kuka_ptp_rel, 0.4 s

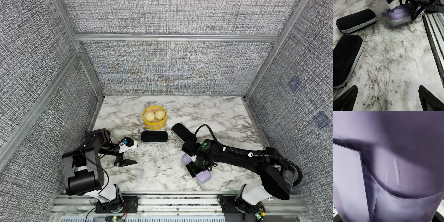R joints 52 91 55 -55 -1 23, 154 -107 44, -2 -2 -100, 48 -88 1, 84. L joints 17 90 49 -67 54 111, 221 230 105, 6 -82 -56, -100 -8 1, 91. Camera -121 68 877, 64 -1 -77, 0 -100 0

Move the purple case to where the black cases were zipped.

R: PTP_REL {A1 4.05, A2 15.64, A3 19.09, A4 -3.50, A5 0.25, A6 -19.73}
R: GRIP(55.6)
L: GRIP(92.4)
